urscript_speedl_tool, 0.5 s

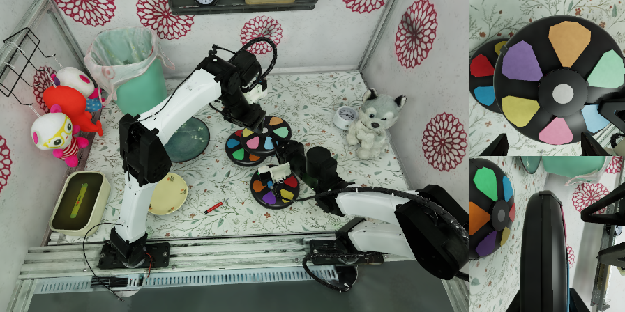R 111 685 484, -55 21 81, -22 -97 10, 32. L 33 643 525, 36 93 6, 75 -25 -61, 64. Camera 832, -2 84 55, 100 2 0

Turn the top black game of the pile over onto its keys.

speedl(in_tool([-0.097, -0.014, -0.016, 0.06, -0.34, 0.17]), a=5) # right
rq_move(255) # right
speedl(in_tool([0.011, -0.034, 0.056, 0.15, 0.02, 0.01]), a=5) # left
rq_move(77) # left
